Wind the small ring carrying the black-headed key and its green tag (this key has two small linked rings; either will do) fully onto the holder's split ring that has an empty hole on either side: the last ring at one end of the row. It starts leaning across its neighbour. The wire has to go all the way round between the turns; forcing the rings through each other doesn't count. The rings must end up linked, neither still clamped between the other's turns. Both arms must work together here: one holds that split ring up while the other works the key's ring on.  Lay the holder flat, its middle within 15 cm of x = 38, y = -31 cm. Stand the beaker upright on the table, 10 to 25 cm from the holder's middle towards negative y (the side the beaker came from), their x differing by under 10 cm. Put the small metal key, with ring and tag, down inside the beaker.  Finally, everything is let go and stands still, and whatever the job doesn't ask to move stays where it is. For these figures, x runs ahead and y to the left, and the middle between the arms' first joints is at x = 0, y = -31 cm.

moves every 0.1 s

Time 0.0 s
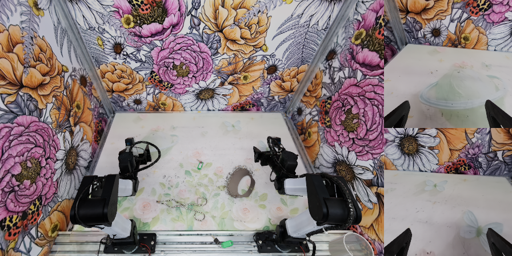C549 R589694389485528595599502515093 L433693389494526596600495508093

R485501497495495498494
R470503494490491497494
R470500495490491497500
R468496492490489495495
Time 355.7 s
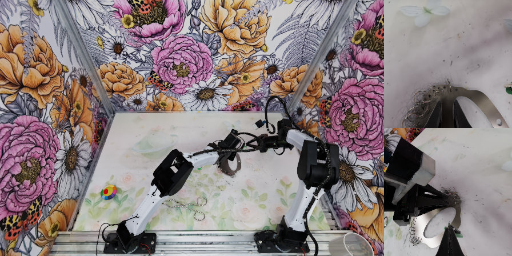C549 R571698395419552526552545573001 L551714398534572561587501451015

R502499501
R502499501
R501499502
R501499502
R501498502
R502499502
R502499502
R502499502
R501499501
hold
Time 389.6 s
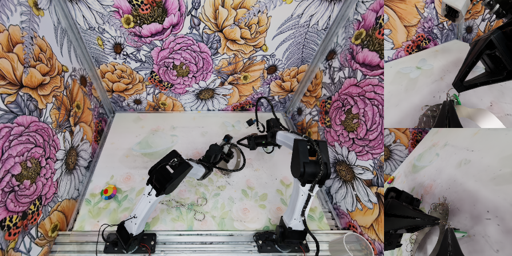C549 R560701399415547525550555567001 L553701397568518571572500431002

R502502500485503511499 L501502499502500498500
R502502500485503510499 L501502499502500497500
R502502500485503510499 L502502500502500497500
R502502500485503510499 L502502500502500497500
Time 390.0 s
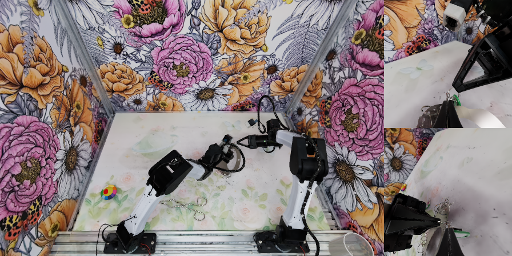C549 R560701400411540521544569558001 L553701397568517571572500431002

R502502499485503510499 L502502499502500497500
R502502499485503510499 L502502500502500497500
R502502499485502510499 L502502499502500497500
R501502499484502510499 L502502499502500497500
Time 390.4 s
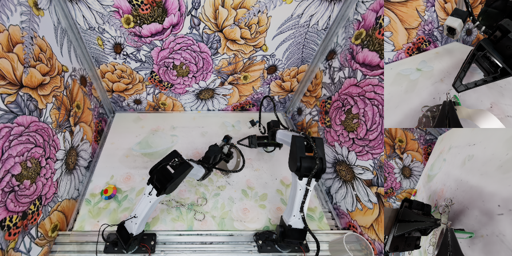C549 R560702400408534518538580547001 L553701397569515571572500431002

R501502498484502510499 L501503499502500498500
R501501498488502507499 L502502499502500498500
R501500498492501504499 L502502499
R501500498495501502499 L502502500
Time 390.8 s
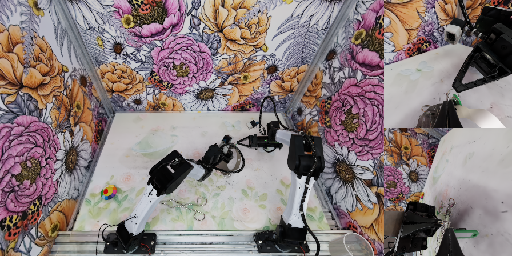C549 R560702400406530516534586538001 L553700397569514571572500431002

R501501498496500502499 L502503500
R501502498497500501499 L502504499
R501502498497500501499 L501504500
R501502498 L501504500
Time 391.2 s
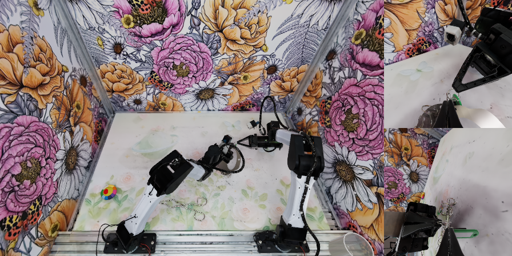C549 R560702400406529516533587537001 L553700397569514571572500431002

R501502498 L502504499
R501502498 L502504499
R501502497496502503499 L501504500
R501502497495504506499 L501504500502500498500
R500503497494506508499 L501504500
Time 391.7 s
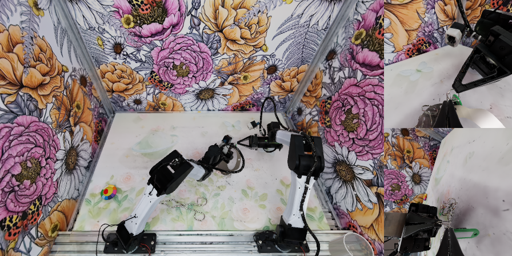C549 R560702399405526517530589533001 L553701397569514571572500430002

R500501497494507508499 L501504500502500498500
R499496499496508508499 L501500501503499497500
R499490501497508507499 L500495503504499496500
R498487502498508507499 L500492504505498495500
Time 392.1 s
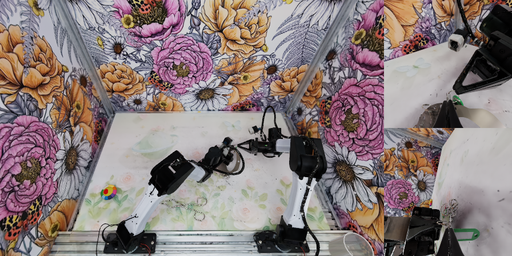C549 R561705398405520523525594523001 L554703396570515570571500430002

R498486503498508508499 L499492505505498495500
R497487502498508508499 L499493505505498495500
R497486502497508507499 L499493505505498495500
R497486502497508507499 L499493505505498495500
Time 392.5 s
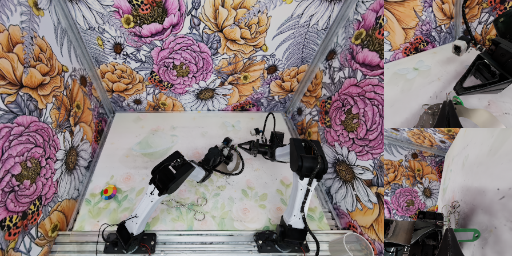C549 R561705398405513529519597518001 L554702396570512570571500430002

R496488501496508507499 L498495504504498496500
R496492500495509507499 L498499504503498497500
R495496500493509508499 L498503503502499498500
R495498500494507506499 L498505503
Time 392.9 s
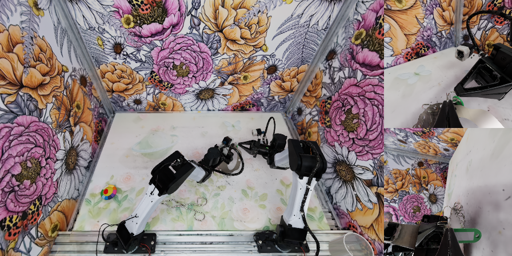C549 R561702398407508535513598513001 L554700396570508571571500430002

R495499500496505503499 L498506503
R495499500497503501499 L498506503
R494501499497502500499 L498508503
R494502499497502500499 L498509503
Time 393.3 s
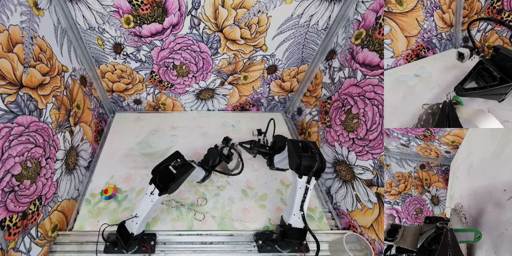C549 R561702398407507537512599512001 L554699396570506571571500430002

R494502499497502500499 L498508503
R494502498498502500499 L498508503
R494502498 L498509503
R494502498 L498509503
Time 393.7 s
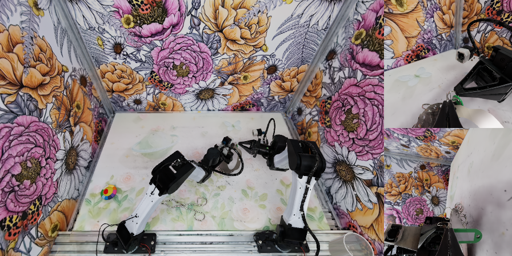C549 R562701399407506537511599512001 L554699396570506571571499430002

R494503498 L498509503
R494504498497502500499 L498510503
R494504498497502500499 L498510503
R494504498497502500499 L498510503
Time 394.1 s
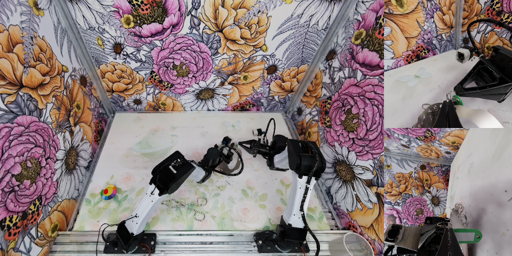C549 R562701399407506537511599512001 L554699396570505571571499430002

R494504498 L498510503
R494504498 L498510503
R494504498 L498510502
R494504497 L498510502
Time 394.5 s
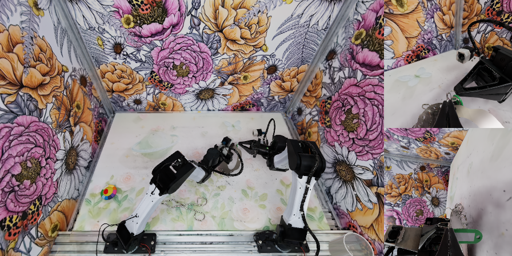C549 R562702399408507539512599510001 L554699396570505571571499430002

R494503497 L499508502
R496500498 L499506502
R496499498 L499505502
R496499498 L499504502
R495499497 L499504502
R495499497 L499504502
R497499498 L499504502
R497499498 L499504502
R497499498 L499504502
R497499498 L499504502
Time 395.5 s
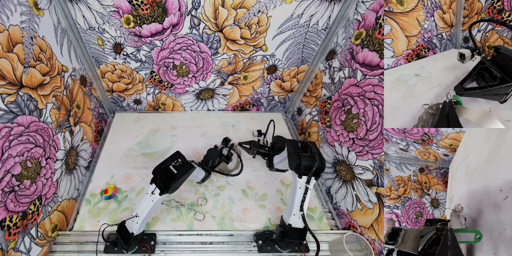C549 R561703399409507540512599509001 L554700397570506571571500430002

R497499498 L499504502
R498499497 L500504501
R498498497 L500504501
R498498497 L500503501
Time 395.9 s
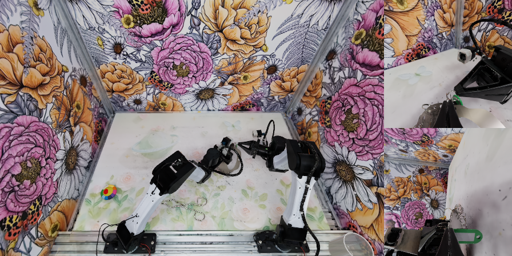C549 R561703399409508541512599508001 L553701397570506571571500430002

R498497497 L500503501
R498497497 L500502501
R498497497 L500502501
R498497497 L500502500
R498497497 L500502500
R498497497 L500502500
R498497497 L499502500
R498497497 L500502500
R498497497 L500502500
R498498497 L500502500
R498498498 L500502500
R498498498 L500502500
R499498498 L500502500
R499498498 L500502500
R499498498
R499498498
R499498498
R499497498
R499497498
R499497498
R499497498
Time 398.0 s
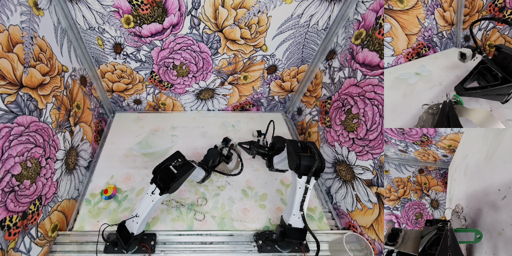C549 R561703399409508541512599508001 L554701397570507571572500430002

R499497498
R499497498
R499498498
R499498498
R499497499
R499497499 L500500500500500499508
R499497499 L500500500500500499508
R499497499 L499500500500500499506
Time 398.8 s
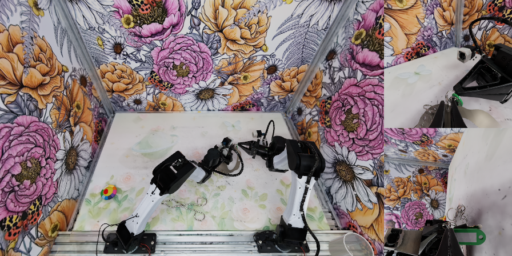C549 R561703399409508541512599508001 L554701396570507571571500430009

R499497499 L499499501
R499497499 L498499502
R499497499 L498499502
R500496499505497495499 L498499502
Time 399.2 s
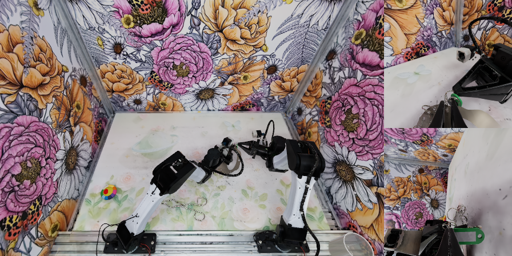C549 R561703399409508540512599508001 L554701396570507571571500430009

R500496499509496491499 L498499502
R500495500513495487499 L498499502
R500497502514494485499 L498500501
R500500502514494484499
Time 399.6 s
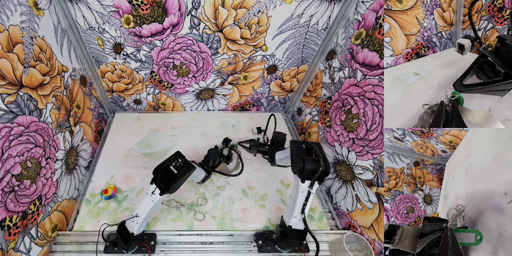C549 R561700399408514537523595520001 L554701396570507571571500430009

R500502501513494483499
R500504499512494483499
R500505499512495482499
R501505498511496482499
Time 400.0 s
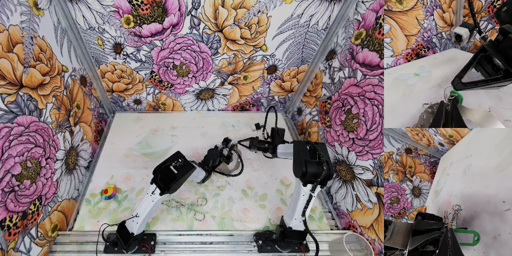C549 R560699399409524534535587535001 L554701396570506571571500430009

R501504498511496481499
R501503499511496481499
R500501499512496481499
R500501499511496481499
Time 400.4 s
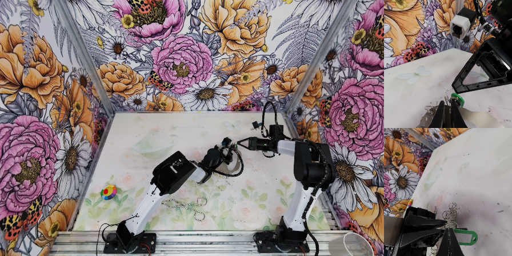C549 R560699398412535533548575546001 L554701396570506571571499430009

R501501499511496480499
R502501501508497485499
R503501502505499491499
R504502502502500495499
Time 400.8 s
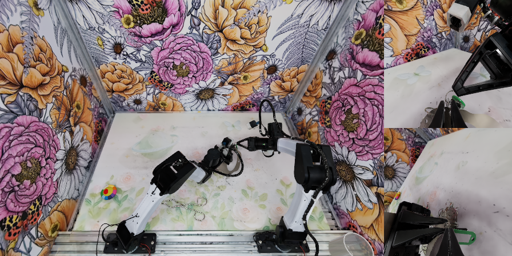C549 R559699397416544533555564554001 L554701396570506571571499430009

R504501503500501497499
R503500503
R502499503
R502499503
